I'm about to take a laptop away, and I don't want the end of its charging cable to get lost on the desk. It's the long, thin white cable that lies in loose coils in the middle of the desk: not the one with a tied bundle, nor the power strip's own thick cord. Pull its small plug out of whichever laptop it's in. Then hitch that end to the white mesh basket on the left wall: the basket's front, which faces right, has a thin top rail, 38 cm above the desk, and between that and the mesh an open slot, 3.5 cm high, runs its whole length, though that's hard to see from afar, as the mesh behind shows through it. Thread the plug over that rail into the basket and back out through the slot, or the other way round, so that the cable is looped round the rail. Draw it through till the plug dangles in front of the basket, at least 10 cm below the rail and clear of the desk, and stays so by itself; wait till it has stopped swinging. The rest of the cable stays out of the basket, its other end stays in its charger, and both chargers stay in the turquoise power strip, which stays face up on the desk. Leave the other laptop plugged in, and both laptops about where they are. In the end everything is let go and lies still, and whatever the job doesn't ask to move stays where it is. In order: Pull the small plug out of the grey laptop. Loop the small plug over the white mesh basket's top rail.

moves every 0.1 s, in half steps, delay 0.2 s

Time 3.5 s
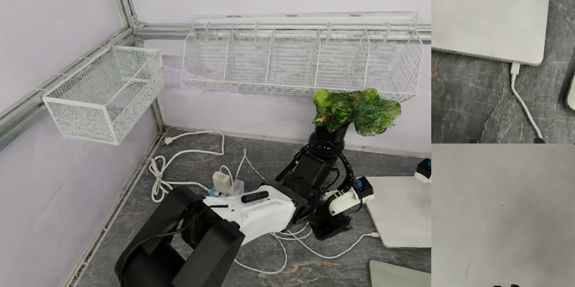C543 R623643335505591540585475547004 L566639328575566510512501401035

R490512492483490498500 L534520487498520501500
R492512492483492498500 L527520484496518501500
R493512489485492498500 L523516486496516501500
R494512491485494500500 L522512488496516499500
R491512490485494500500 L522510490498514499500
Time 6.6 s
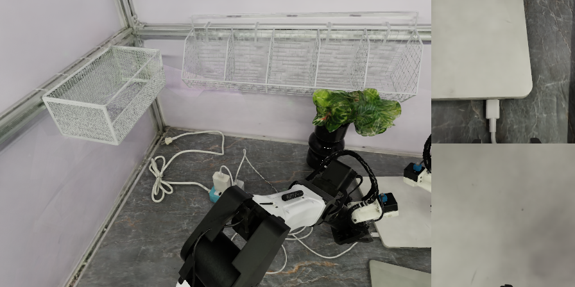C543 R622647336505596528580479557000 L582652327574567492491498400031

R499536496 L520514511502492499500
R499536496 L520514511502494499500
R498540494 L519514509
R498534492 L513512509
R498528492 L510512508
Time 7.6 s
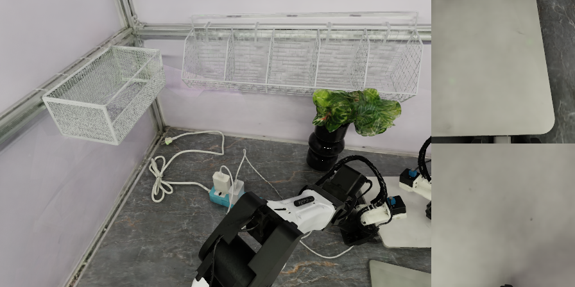C543 R622652336505596529580478556000 L589656328575565493491499400031

R498514494 L505516503501494504500
R499508496 L503516503
R499508496 L503516503
R498508494 L503516503
R498508494 L503516503
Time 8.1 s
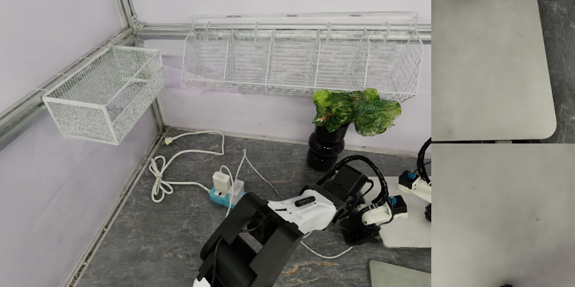C543 R622654336505596528580479557000 L589656328575565493492498400031

R498508494 L504516501
R498508494 L505516503
R498508494 L505516503
R498508494 L503516503
R498508494 L503516503
R498508494 L504516501
R500514494 L502512501502498501488
R505520495 L501508502502498501488
R507524494 L498504499501498502493
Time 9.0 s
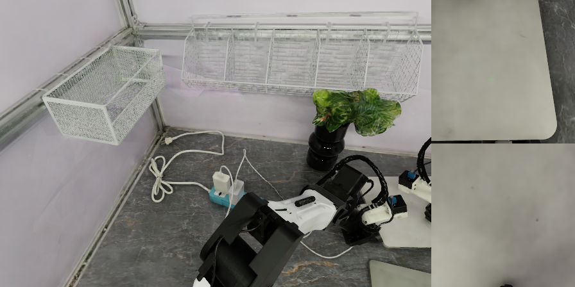C543 R622654336505596529580479557000 L589656328575566494493498400028

R507526494 L498504492
R506524492 L498504492499500502481
R504524491 L498504492499500502481
R503526487 L499504496501500502491
R501526487494498502500 L498504499501498502491
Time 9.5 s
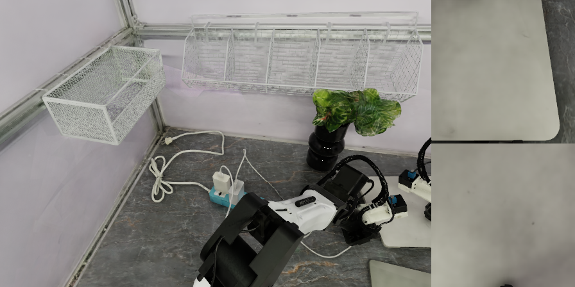C543 R622654337506595530580477556000 L590656329575566494493499400010

R501526487494498502500 L498504499501498502491
R501526487494500502500 L498504499
R503526487492500502500 L497504497
R503526487492500502500 L497502497
R502524485492500502500 L497502497
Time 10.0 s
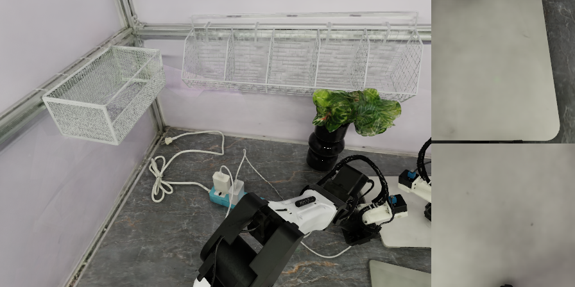C543 R622654337506595531579477556000 L590656329575566494494498400010

R500524485492500502500 L497504497
R500524485492500502500 L497504497
R500524485492500502500 L497502497
R500524485492500502500 L497504497
R500524485492500502500 L497502497
R500524485492500502500 L497504497
R501524487492500502500 L497502497
R500524485492500502500 L497502497
R500524485492500502500 L497504497
R500524485492500502500 L491502498
R500524485492500502500 L485500498
R500524485492500502500 L477500498
R501524487492500502500 L467500499
R500524485492500502500 L458500499
R500524485492500502500 L448500499496500507491
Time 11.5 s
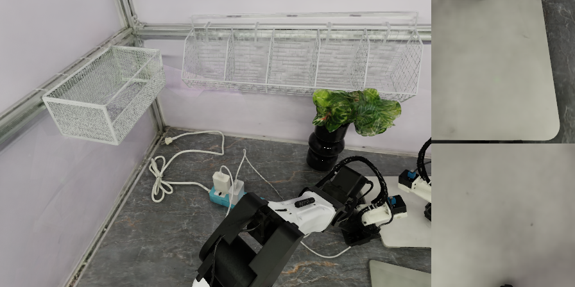C543 R622654337506595531579477556000 L590656329577564495494500400010

R501524487492500502500 L443500497494502508491
R500524485492500502500 L435500497492502510491
R500524485492500502500 L427500497489502511491
R500526485492500502500 L420500497487502512491
R500524485492500502500 L425502497486502510491
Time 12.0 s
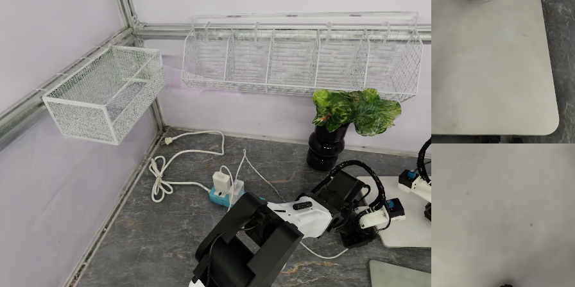C543 R622654337506595531579476556000 L587656329578563499495505400010

R500524485492500502500 L435500499489502507491
R500524485492500502500 L448500498491502506491
R500524485492500502500 L458498499491502506491
R500524485492500502500 L465498499491502506515
R500524485492500502500 L467500501491502506515
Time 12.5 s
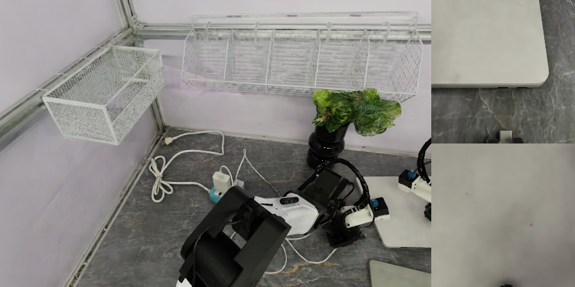C543 R622654337506595531579476556000 L580656328577564497494502400010

R500524485492500502500 L467500499491502506513
R500524485492500502500 L470500496491502506500
R500524485492500502500 L474500497493500506500
R500524485492500502500 L481500497495500505500
R500502485492500502500 L465464499488488495500
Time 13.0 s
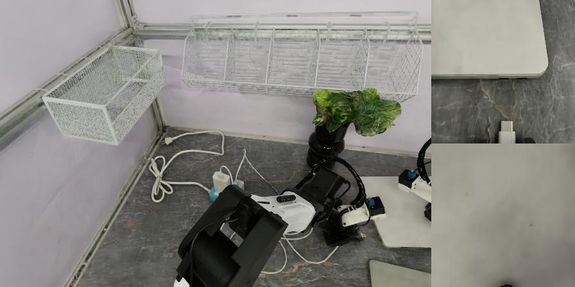C543 R622654337506595531579476556000 L577656329576565495493500400024

R500482485492500502500 L449430501484476486500
R496468486492500502500 L438408502482468478500
R493454488494500502500 L456388512485466469500
R492448494 L484384519495472464500
R481446499498490501514 L491380513497472459500
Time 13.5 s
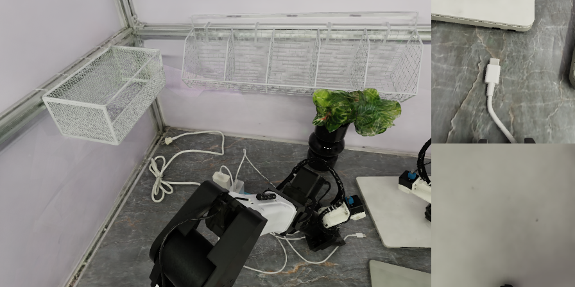C543 R622654335505596529579478557000 L564654326574567496505489401024

R466442503498478499507 L485384506495470458500
R464444505497476497500 L485398504496474462500
R451452501495468497500 L484390509497472459500
R443464495493466496500 L480384510499470459500
R448472493493468498500 L483394507500474463500
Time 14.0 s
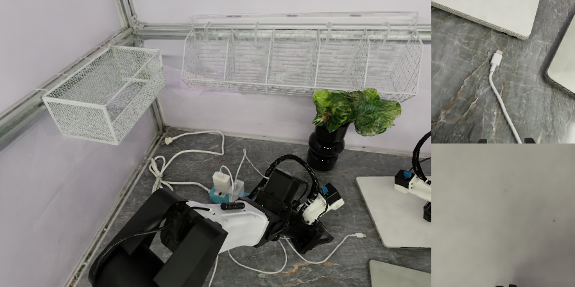C543 R618650334504597524574481564005 L554642323581559505523477405024

R445474494491466496507 L480388510500472461500
R443472495491464496507 L476386511500470461500
R452470498493470498505 L476400511499472465500
R447470494493468498505 L472394512499470465500
R442470491491466496505 L468390511498468463500
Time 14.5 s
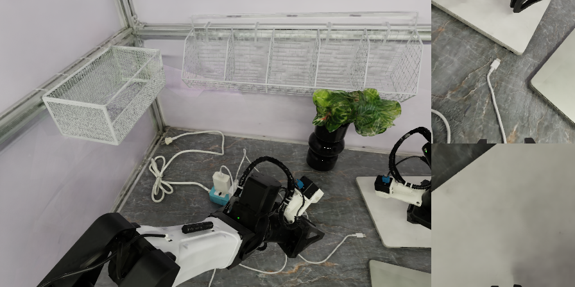C543 R607649333501598519559484579011 L545632319586549515535466413024

R450472493491470496500 L470402510499470467500
R444472492491466496505 L465398509499468465500
R445472488491464496500 L463394508498466463500
R456472489491470496500 L465406507499470467500
R451472488491468496505 L463400508499470467500
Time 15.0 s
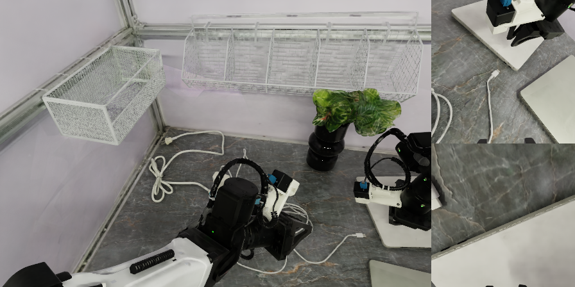C543 R596649332500599513542488590019 L536621317587541528546454424024

R453472488491470496505 L465404509497470468500
R455474485491470496500 L462412506496472470500
R470474487493478496500 L477430506498478476500
R476474488493482496500 L481440507499482480500
R483472490493484496500 L483450507499484482500
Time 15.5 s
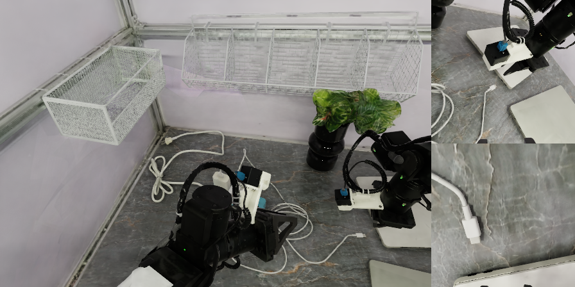C543 R585648331499600508523493597024 L527609315586532541551444435024

R483472490495484497500 L481450505499484482500
R482474488495486497500 L483446507502484483500
R484474486495488497500 L488446507504486482500
R487474491495488497500 L490450509504488484500
R490474492497490497500 L490452509504490484500
